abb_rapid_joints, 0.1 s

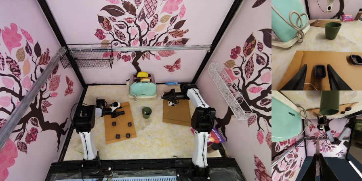R joints 1 137 124 -77 -79 91, 462 -127 209, -2 98 -19, -100 -2 1, 9. L joints 8 120 57 10 66 55, 415 206 48, 36 -87 -34, -93 -36 -7, 51. Camera -85 39 907, 65 5 -76, 8 -100 0
T_ROB_R: MoveAbsJ [1.5,137.4,124.5,-77.1,-79.3,91.0], vmax, fine, tool0;
T_ROB_R: g_MoveTo 9.0;
T_ROB_L: MoveAbsJ [7.7,120.3,56.6,9.5,65.9,54.8], vmax, fine, tool0;
T_ROB_L: g_MoveTo 51.4;

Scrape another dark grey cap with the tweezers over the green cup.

T_ROB_R: g_MoveTo 0.0;
T_ROB_L: MoveAbsJ [8.2,122.8,58.6,3.5,66.7,59.1], vmax, fine, tool0;
T_ROB_L: g_MoveTo 52.0;
